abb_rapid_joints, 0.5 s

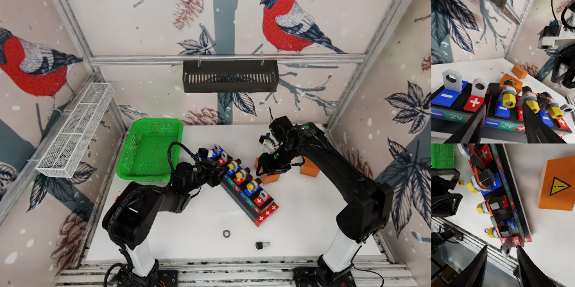R joints 24 101 100 -77 -20 10, 316 -113 199, 3 38 -93, 26 -90 -36, 42. L joints -24 100 37 56 29 -16, 378 40 156, 59 -80 -12, -73 -59 35, 54. Camera -111 72 887, 64 -1 -77, -2 -100 0
T_ROB_R: MoveAbsJ [23.5,101.4,100.4,-77.3,-19.8,9.6], vmax, fine, tool0;
T_ROB_R: g_MoveTo 42.0;
T_ROB_L: MoveAbsJ [-24.3,100.5,37.5,56.4,29.2,-16.2], vmax, fine, tool0;
T_ROB_L: g_MoveTo 53.9;

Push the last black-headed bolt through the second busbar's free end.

T_ROB_R: MoveAbsJ [31.2,87.0,87.9,-77.8,-8.2,-9.4], vmax, fine, tool0;
T_ROB_R: g_MoveTo 41.7;
T_ROB_L: MoveAbsJ [-23.2,98.6,40.3,47.4,31.1,-40.4], vmax, fine, tool0;
T_ROB_L: g_MoveTo 54.2;
